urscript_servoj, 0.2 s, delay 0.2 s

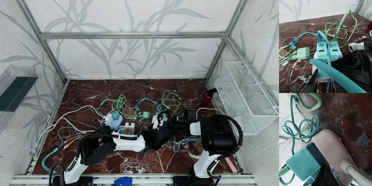R joints -1 101 32 16 -56 71, 323 -175 42, 36 82 -44, -59 -16 -79, 1. L joints -68 126 81 2 -47 -32, 303 -144 69, 86 -19 -48, -25 -97 -5, 26. Camera -130 -42 889, 64 1 -77, 0 -100 -1
servoj([-0.0261, 1.7589, 0.5656, 0.2852, -0.9840, 1.2365]) # right
rq_move(253) # right
servoj([-1.1909, 2.2078, 1.4179, 0.0315, -0.8180, -0.5647]) # left
rq_move(184) # left

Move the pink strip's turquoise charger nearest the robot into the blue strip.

servoj([-0.0171, 1.7845, 0.5459, 0.2307, -0.8972, 1.2418]) # right
rq_move(249) # right
servoj([-1.1945, 2.0790, 1.4807, -0.1353, -0.8311, -0.5739]) # left
rq_move(255) # left
